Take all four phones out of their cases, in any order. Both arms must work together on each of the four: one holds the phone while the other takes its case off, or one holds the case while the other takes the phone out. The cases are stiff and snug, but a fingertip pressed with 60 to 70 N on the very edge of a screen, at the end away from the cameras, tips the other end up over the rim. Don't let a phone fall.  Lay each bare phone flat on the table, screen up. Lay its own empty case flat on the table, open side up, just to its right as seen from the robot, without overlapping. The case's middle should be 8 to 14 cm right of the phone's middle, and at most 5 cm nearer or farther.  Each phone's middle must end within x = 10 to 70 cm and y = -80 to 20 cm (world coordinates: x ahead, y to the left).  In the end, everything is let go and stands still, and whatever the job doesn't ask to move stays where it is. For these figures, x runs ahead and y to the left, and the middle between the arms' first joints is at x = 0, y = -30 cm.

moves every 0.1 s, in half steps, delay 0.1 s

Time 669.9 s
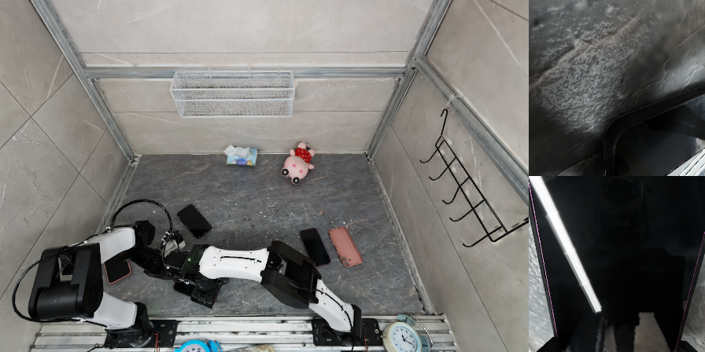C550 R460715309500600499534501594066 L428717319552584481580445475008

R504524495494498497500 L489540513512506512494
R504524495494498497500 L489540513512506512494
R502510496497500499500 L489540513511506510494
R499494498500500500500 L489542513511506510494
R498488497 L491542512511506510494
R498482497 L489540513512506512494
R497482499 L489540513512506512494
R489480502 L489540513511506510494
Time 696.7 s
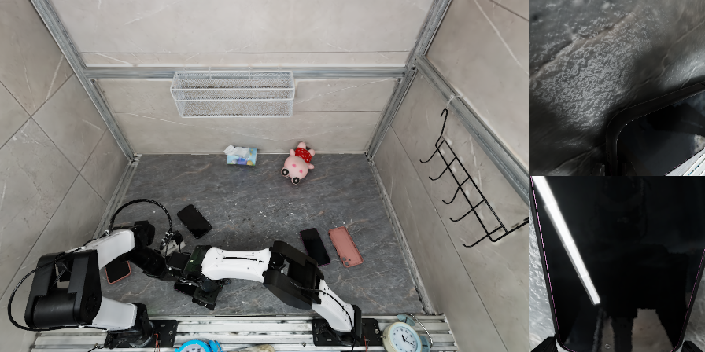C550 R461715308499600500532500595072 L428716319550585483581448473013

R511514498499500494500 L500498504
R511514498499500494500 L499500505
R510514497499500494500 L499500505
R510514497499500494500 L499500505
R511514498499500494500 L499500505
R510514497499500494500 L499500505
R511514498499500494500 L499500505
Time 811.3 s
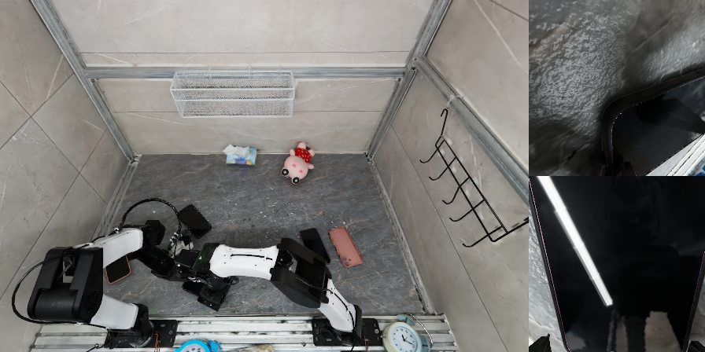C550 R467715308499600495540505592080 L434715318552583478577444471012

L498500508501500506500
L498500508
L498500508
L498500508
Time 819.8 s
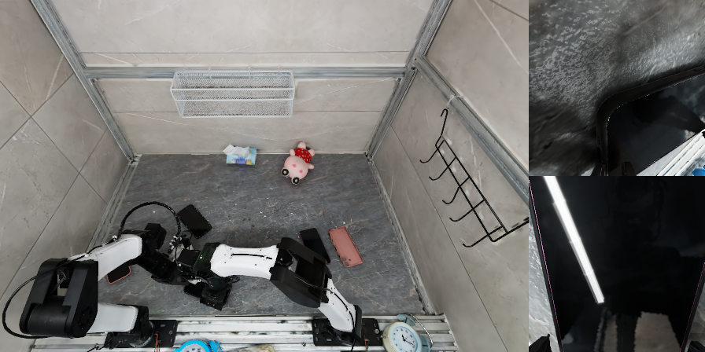C550 R468716308500600494531505595080 L436715315552583479580444477013

R500494500 L494508513505500504500
R498494501 L494508513505500504500
R498494501 L494506510505500504500
R498494501 L495506507
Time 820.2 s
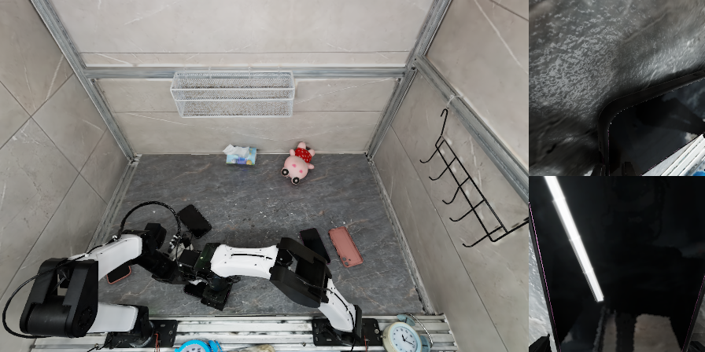C550 R468716308500600494530505595080 L436715316553583481580444477013

R498494501 L496504505
R498494501 L494504501
R498494501 L496504500
R498494501 L496502500
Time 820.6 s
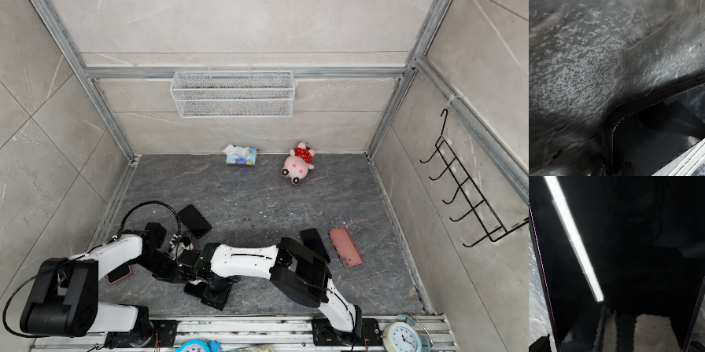C550 R468716308500600494530505595080 L436715316552584482580445476013

R498494501
R498496501
hold
hold
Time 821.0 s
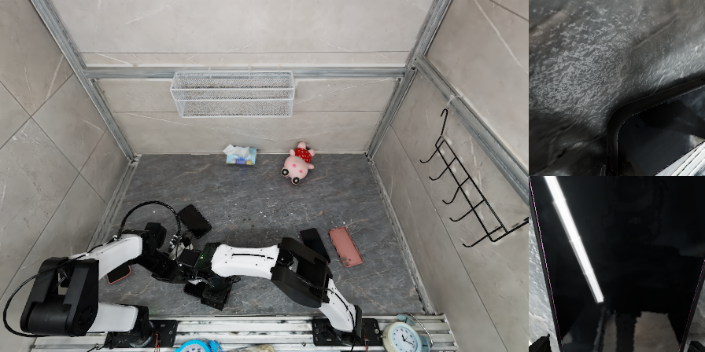C550 R468715308499600494530505595080 L435716316551584482581446476013

hold
R503498498505502497500 L504500502
R508498498510502497500 L506500503
R511498496510500497500 L506500503
R513498495508500498500 L505500504
R504500495 L503498505
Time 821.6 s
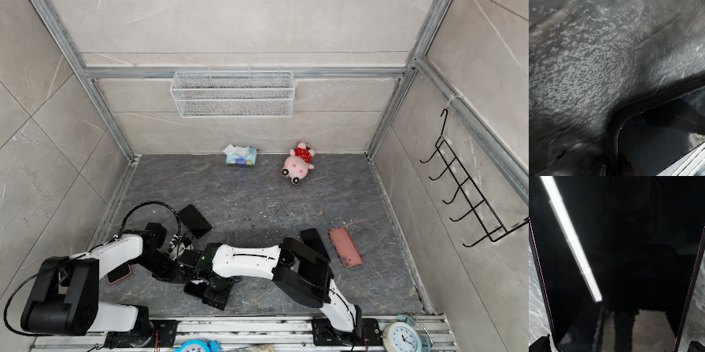C550 R469715308500600496531503595080 L436716316551584481581446477013

L503498505
L503498505
L503498505
L503498505
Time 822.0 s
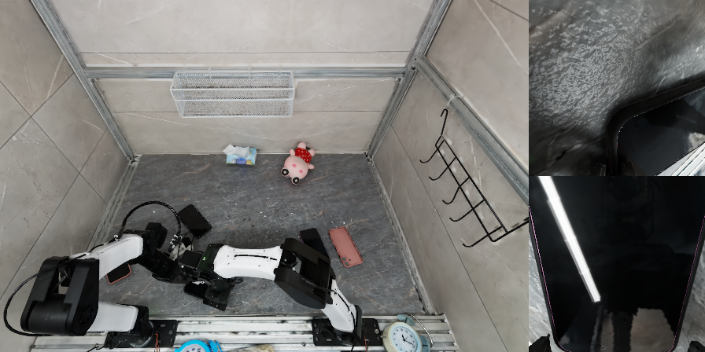C550 R470715308500600497531503595080 L436716316551584481581446477013

R501502497 L502498503
L502498503
L502498503
L502498503
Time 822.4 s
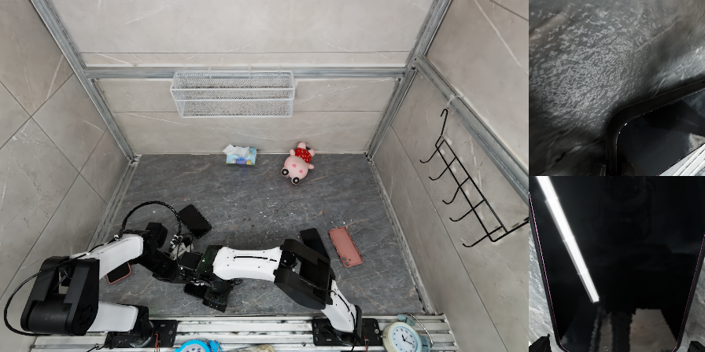C550 R470715308501600498531501595080 L436716316551584482581446477013

hold
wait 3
L503500498
L504502495497502499500
L503504494
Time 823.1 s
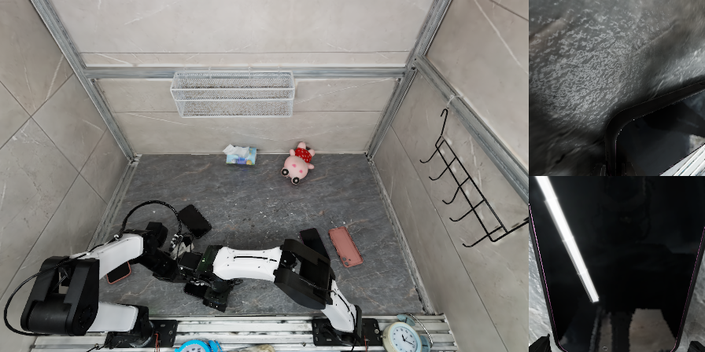C550 R470715308501600499531501595080 L436716317551584482581446476013

L501504495496502500500
L502506492496502500500
L502506487493502500500
L502510480491502501500
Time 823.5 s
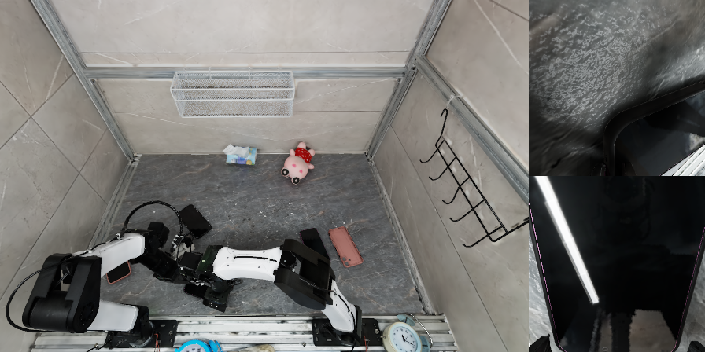C550 R470715308501600499531501595080 L436717316550584480581446476013

L502514471488502500500
L501516474491504501500
L500518477494504501500
L499524482495504503500
L498528485498506504500
L497532488500506504500
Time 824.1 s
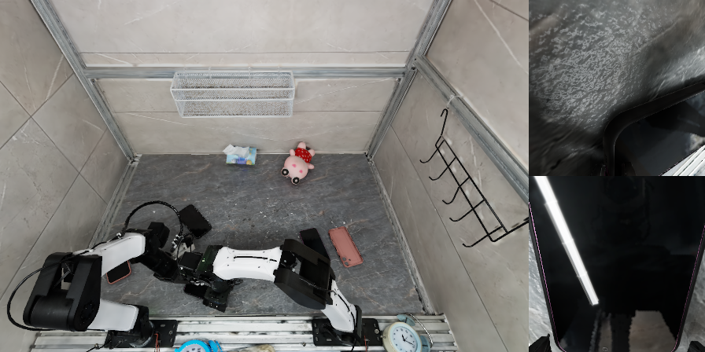C550 R470715308501600499531501595080 L436717316550584479581446477013

L496538489503506505500
L496542493507508508500
L495546496507508508500
L495546496507508508500
L495544496507508508500
L494542497510508508500
L494542497510508508500
L494542497510508508500
L495544496508508509500
L494544494507508508500
L494544494507508508500
L494544497508508509488
L494544497508508509488
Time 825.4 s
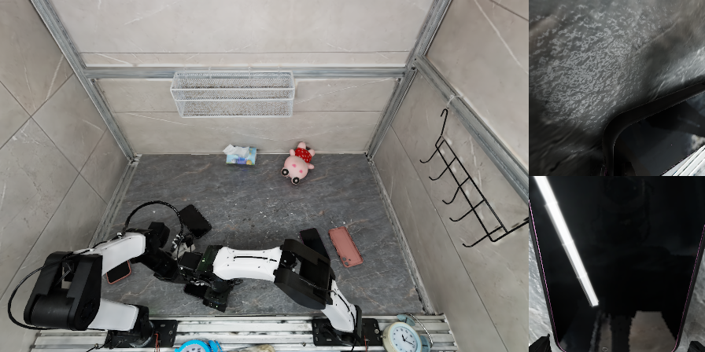C550 R470715308501600499531501595080 L437717316551584479580445477012

L490542494508508509491
L490542494508508509491
L490540494508506509492
L490540494508506509492
L491540493508506509493
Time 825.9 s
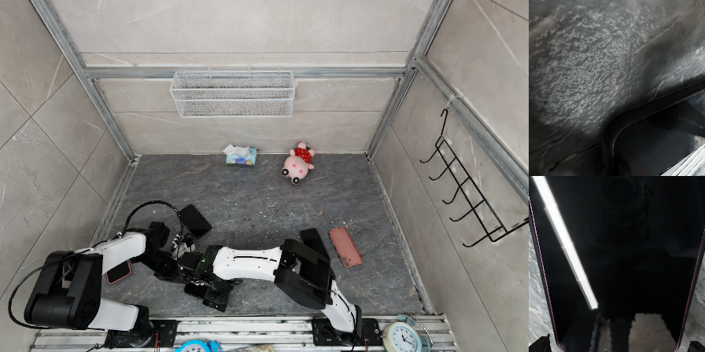C550 R470715308501600499531501595080 L437717316550584479580445476009

L491540493507506508493
L491542493507506508493
L491542493507506508495
L490542492505506509500
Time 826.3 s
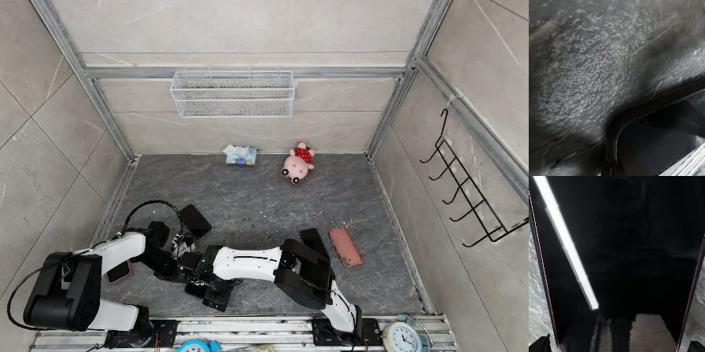C550 R470715308501600499531501595080 L437716317550584479581446476002

L488538491507506508500
L488538491505506509500
L488538491505506509500
L488538491505506509500
R500500500500500500485 L488538491505506509500
R500500500500500500485 L488538491505506509500
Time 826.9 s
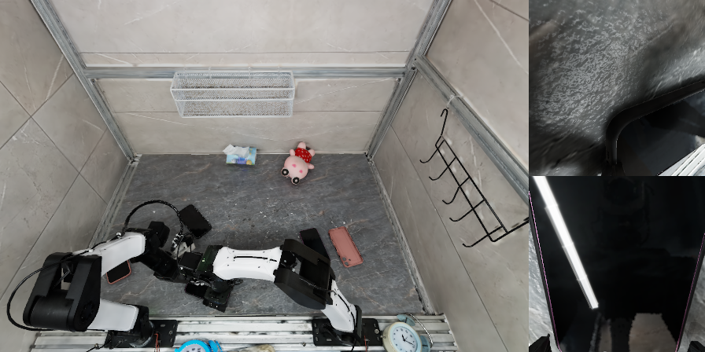C550 R470715308501600499531501595073 L437716317550584480581446476002

R500500500500500500492 L488538491505506509500
L488538491505506509500
L488538491505506509500
L488538491505506509500
L488538491505506509500
L488538491505506509500
L488538491505506509500
L488538491505506509500
L488538491505506509500
L488538491505506509500
L488538491505506509500
L488538491505506509500
L489524493503504505500
L490514494501502502500
L491514496
R500500500500500500514 L493506495500502500514
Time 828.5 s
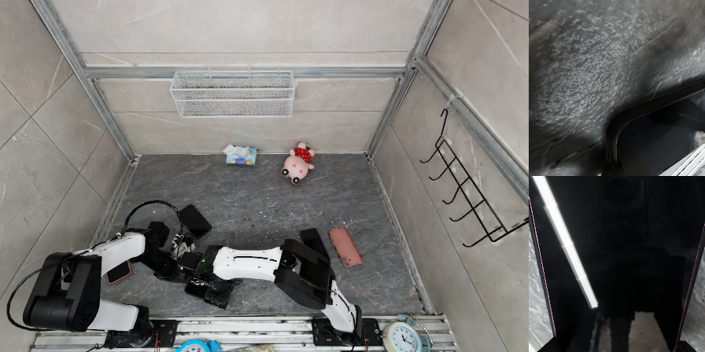C550 R470715308501600499531501595066 L437716317551584480580446476002

R500500500500500500514 L494500497501502502512
R499500498500500500508 L494494497501504502508
L496488498
L496486498
